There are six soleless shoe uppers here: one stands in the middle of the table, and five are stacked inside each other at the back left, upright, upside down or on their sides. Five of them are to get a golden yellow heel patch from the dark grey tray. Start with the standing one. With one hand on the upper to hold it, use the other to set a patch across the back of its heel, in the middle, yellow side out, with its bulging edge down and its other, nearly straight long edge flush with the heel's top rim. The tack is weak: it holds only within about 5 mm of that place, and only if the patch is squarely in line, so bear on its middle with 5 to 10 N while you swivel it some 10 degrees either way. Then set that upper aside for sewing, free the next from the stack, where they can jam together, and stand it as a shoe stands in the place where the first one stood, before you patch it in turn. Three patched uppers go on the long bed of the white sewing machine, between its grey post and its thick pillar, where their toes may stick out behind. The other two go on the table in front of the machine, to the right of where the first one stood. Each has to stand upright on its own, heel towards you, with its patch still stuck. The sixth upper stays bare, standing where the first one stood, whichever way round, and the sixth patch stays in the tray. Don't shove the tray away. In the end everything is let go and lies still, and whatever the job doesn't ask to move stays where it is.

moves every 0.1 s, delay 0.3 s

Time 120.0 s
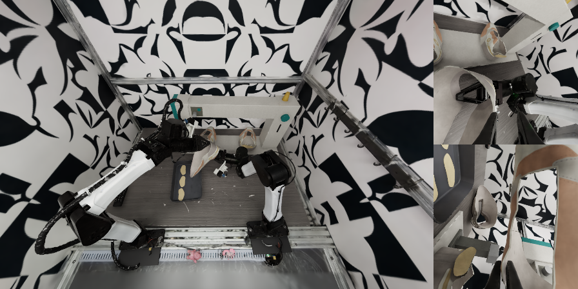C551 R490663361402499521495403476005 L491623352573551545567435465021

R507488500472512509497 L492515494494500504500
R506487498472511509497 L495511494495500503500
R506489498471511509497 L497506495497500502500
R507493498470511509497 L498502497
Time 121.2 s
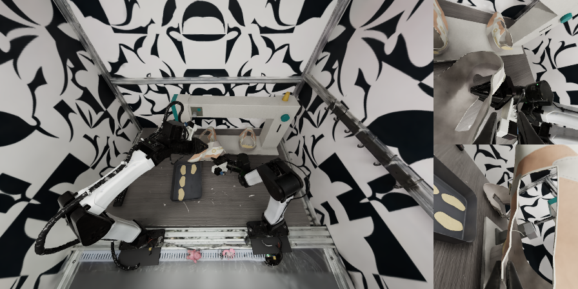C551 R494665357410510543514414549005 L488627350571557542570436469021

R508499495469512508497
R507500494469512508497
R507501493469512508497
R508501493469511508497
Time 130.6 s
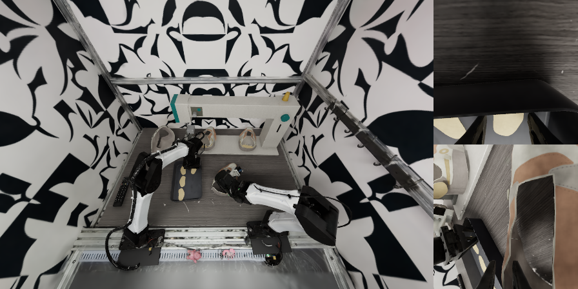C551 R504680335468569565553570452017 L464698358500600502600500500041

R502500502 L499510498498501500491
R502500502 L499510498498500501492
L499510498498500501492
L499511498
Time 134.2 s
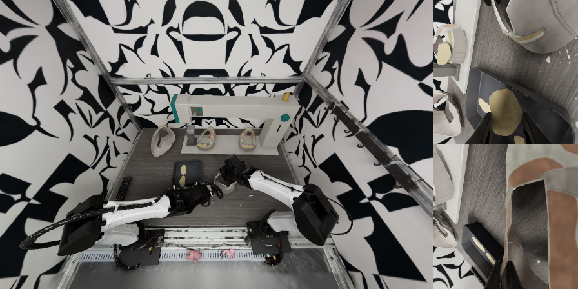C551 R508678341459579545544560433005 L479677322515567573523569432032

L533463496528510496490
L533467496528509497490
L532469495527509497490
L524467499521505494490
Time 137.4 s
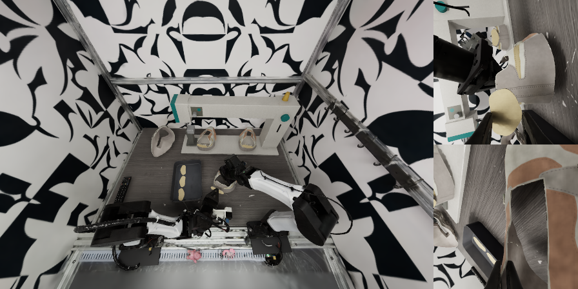C551 R508678341458579545543561434005 L502671312542519589485598486032

hold
hold
hold
hold
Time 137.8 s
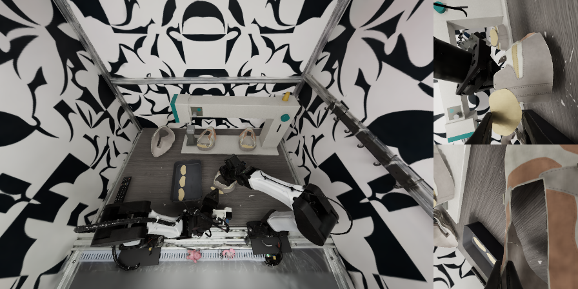C551 R508678341458579545543561434005 L502672312542520589484598486032

L502501505
L503502508500499499490
L504502510
L503503509
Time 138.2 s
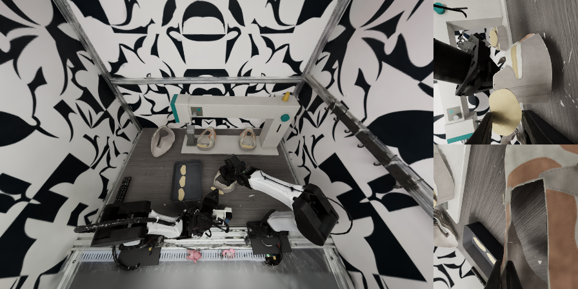C551 R508678341458579545543561434005 L502672312543520588484598486032

L504506508500499499490
L504507508
L505506509
L505505510500499499490
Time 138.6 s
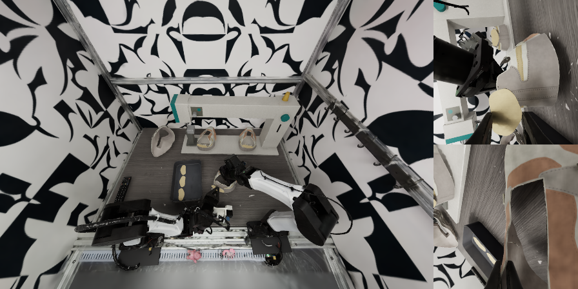C551 R508678341458579545543561434005 L503671314542520589485598485032

L504505508
L503505505
L502505503
L502505502
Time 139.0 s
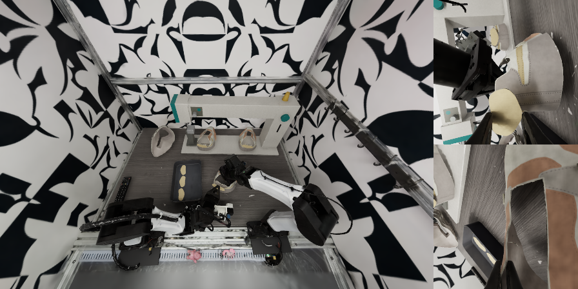C551 R508678341458579545543561434005 L504672317542520589486598485032

L501505502
L501505502
L500504502
L500502501
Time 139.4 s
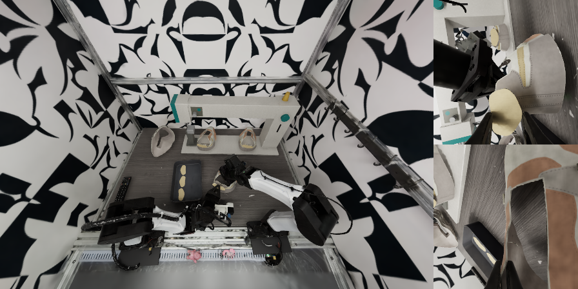C551 R508678341458579545543561434005 L504672317542520589487598485032

hold
hold
hold
hold
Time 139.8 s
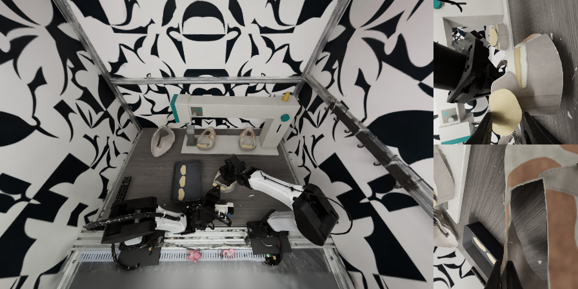C551 R508678341458579545543561434005 L504673317541520589487598485032

hold
L502502503500499501490
L504503505500498502490
L504503507
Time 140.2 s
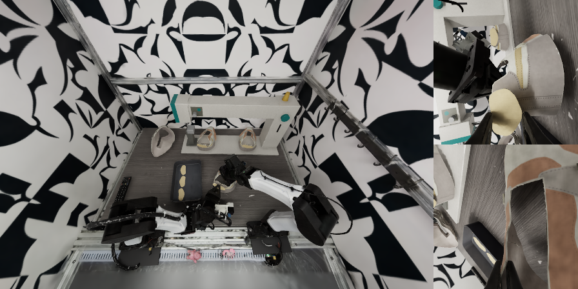C551 R508678341458579545543561434005 L504673317542519589487598485032

L501502508501499501490
L500501508
R498500498 L500501509502501500490
R498500497 L500501516504502499490
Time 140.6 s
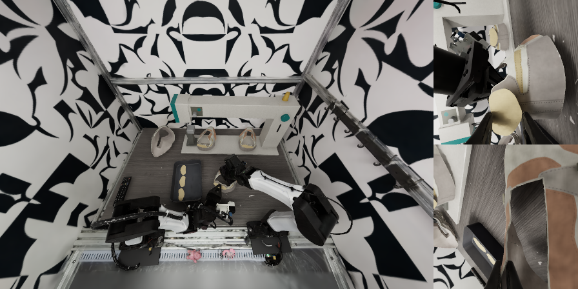C551 R509678342459579546544561434005 L506673319541519589487598485032

R497500496 L500501523506503498490
R495501493498498502496 L499502528507503498490
R492502489496496503496 L497502531508503498490
R489504483494494504496 L495504532508503500490
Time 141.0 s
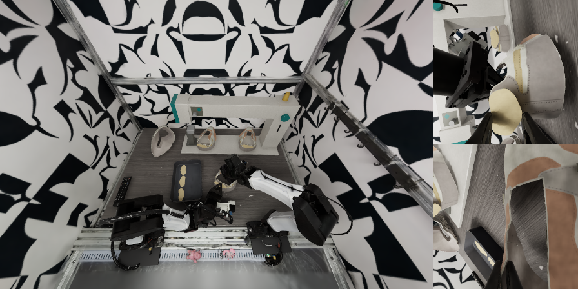C551 R510678344462578549543562434005 L507674321543517589487598488032

R486506478491492504496 L494506534507502500490
R483507474490490505496 L492506532506500502490
R482508471489490505496 L489507530505497505490
R479509468488488506496 L488507526504495508490
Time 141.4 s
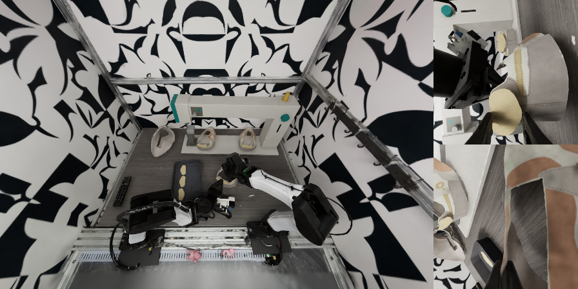C551 R513676348467576557540565436005 L509674327549508587490599496032

R478511465486487506496 L488508523503494510490
R478512463485487506496 L489509521502494511490
R479514462485487505496 L489510520502493512490
R479515461484486505496 L490512519502494513490
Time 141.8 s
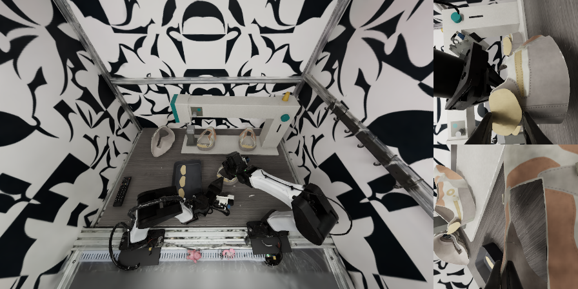C551 R514674351469573561539568438005 L509673330553502585491600503032

R480516460484486505496 L490512519502494514490
R480516460484486505496 L490512518501494511490
R480517459483486504496 L490512518499494508490
R481518459483486504496 L491513517497494506490
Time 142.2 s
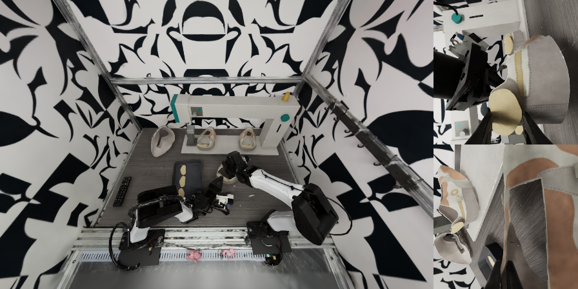C551 R514673352469572562538569439005 L509673331553501585488599506032

R481518459483486504496 L491513517496494504490
R481518459483486504496 L491513517495494502490
R481518459483486504496 L491513517495494501490
R481518459483486504496 L491513517494494499490
R480517459483486504496 L490512517493493498490
R480517459484486505496 L490512518492493496490
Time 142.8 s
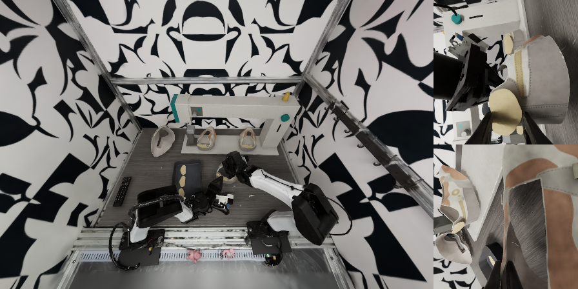C551 R514673352469572562538570439005 L509673331553501585487599507032

R479516460484486505496 L490512518492493495490
R479516460484486505496 L489511518491492494490
R478516460484486505496 L488511519491492493490
R478515460484486506496 L488510519490491492490
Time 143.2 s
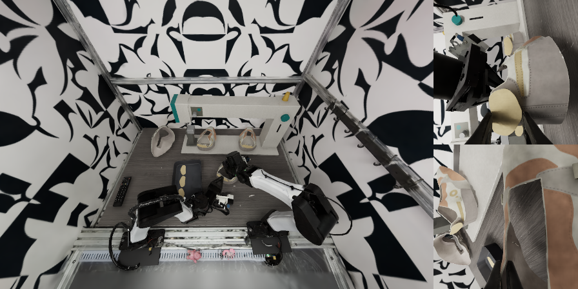C551 R514674352470572562538569438005 L509673330554502584488599506032

R477515460484486506496 L488510519490491491490
R477514461484486506496 L487510519490491491490
R476514461485486507496 L487510520490491491490
R476513461485485507496 L487510520492491494490
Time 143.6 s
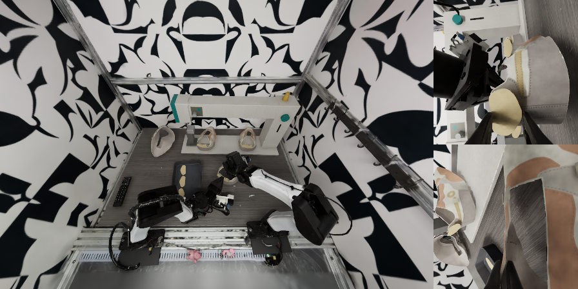C551 R515675351471573561539568438005 L510673330555502584492600503032

R475512462485485507496 L486509520494490497490
R475512462485485508496 L486509520495490499490
R475512462485486508496 L486509520496490501490
R475512462485486508496 L486509521497490503490
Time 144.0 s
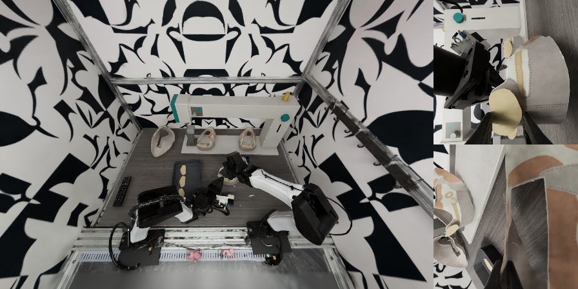C551 R515675351472574561539567437005 L510674330555502583496600500032

R474512462485485508496 L486509521498490504490
R475512462485485508496 L486509521499490506490
R475512462485486508496 L486509521500490508490
R475512462485485508496 L486508512498490508490
R475513461485485507496 L486507505496489507490
R475513461485485507496 L486506500494489507490
R476512462485486507496 L486506497493489507490
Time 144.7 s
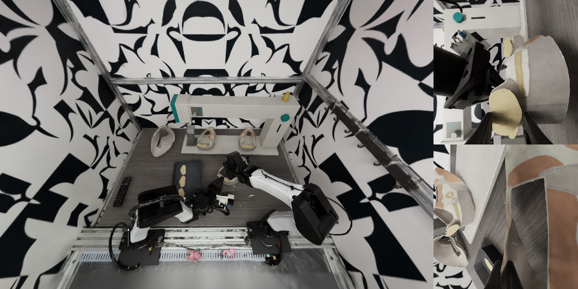C551 R515675351471574561539567437005 L510673330555502583495600501032

R479512465486488506496 L487505497494491507490
R481511467487489505496 L488505497495492505490
R483509470489490505496 L489504497495494505490
R484509472490491505496 L490503496495494504490
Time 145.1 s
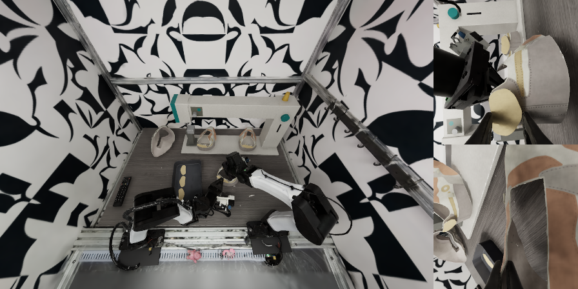C551 R514676349467575558540566437005 L509674328550506586492600498032

R485508474490492504496 L490503495495495504490
R487507475491493504496 L491502495496496503490
R489507478492494504496 L492502498497497503490
R491506481493495504496 L493502500498497503490
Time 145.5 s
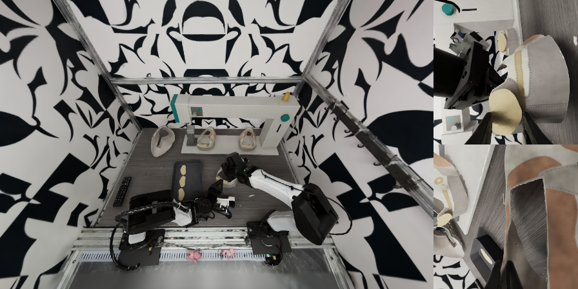C551 R512676347465576554542565436005 L508674326547510588490599494032

R492505482493496504496 L494502501498498503490
R492505482493496503496 L494502502498498503490
R492505483494496503496 L494502502498498503490
R492505484494496503496 L494501503499498503490
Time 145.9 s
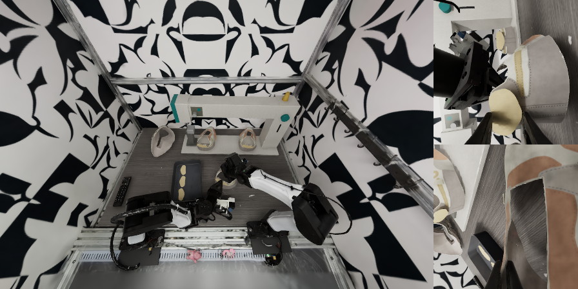C551 R511677346463577552543564436005 L508674324545511588490599492032

R492504484494496503496 L494501503499498503490
R493504484494496503496 L494501503499499503490
R493504484494496503496 L494501503499498503490
R493504484494496503496 L494501503499498503490
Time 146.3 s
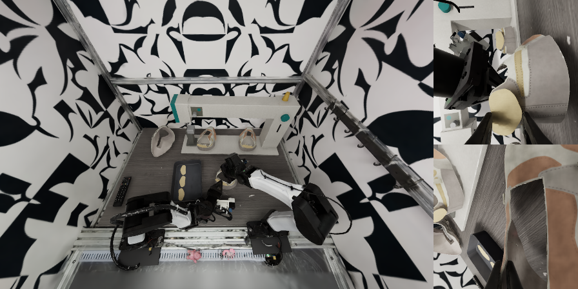C551 R511677346463577552543563436005 L508674324545512588490599492032

R493504484494496503496 L494501503499498503490
R493504484494496503496 L494501503499498503490
R493504484494496503496 L494501503499498503490
R493504485494496503496 L494501503499498503490
R492504485494496503496 L494501504499498503490
R495502491497498502496 L497500503499499501490
R499501497499499501496 L499499502500500500490
R499501499499500500496 L500500502500500500514
R500500500500500500496 L501500501500500500514
L500500502500499500511
L498504502
R500499501 L494503491499500502500
R499499500500500501496 L489503481498502503500
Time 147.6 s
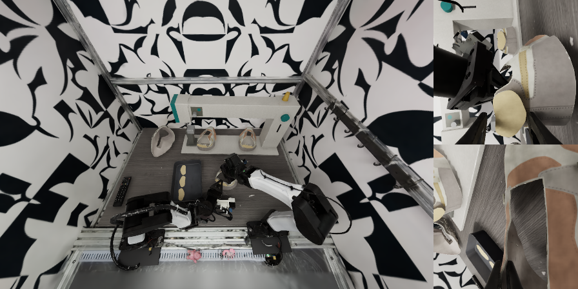C551 R511677345463578551543563435005 L508673324545511588491599493044

R496488512504496501496 L479494475494507499500
R496477526509493500496 L470483473491511495500
R500474545515494498496 L469473482489509490500
R504477557518495496496 L472475489489507489500
R507485561518496495496 L474487494488506492500
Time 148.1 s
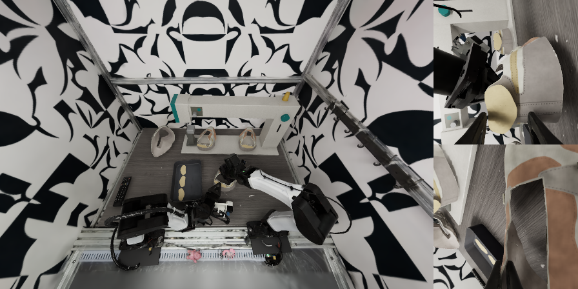C551 R508677343458578547544562436005 L504674320548514587488599491045

R507489549516498495496 L479503496489504497500
R507486551517498496496 L476507502488501498492
R507483555518497496496 L473507508488497497492
R509482564519497495496 L465505514487494496495
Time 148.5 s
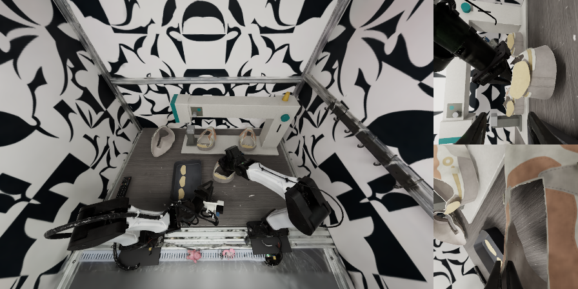C551 R506673354455574550549567444005 L495661317555512583502599484045

R510483567520497494496 L463504518487491495500
R510484566520497494496 L464507521485490496500
R511485563520497494496 L465511521485489497500
R512487563519497494496 L466510523484488496500
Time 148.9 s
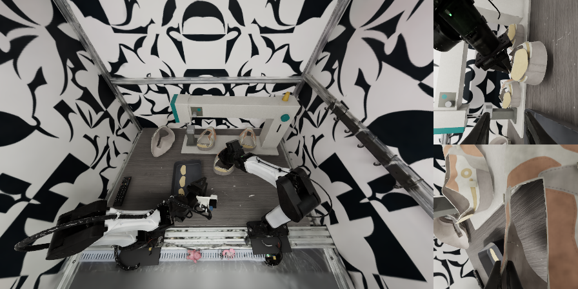C551 R506672366453571553553570453005 L487659322552516584509597476038

R513488562518497494496 L468505524485488494500
R513488560517498494496 L470501523486488493500
R516491556515499495496 L470500523487489492494
R517494552512500495496 L469500522486488492494
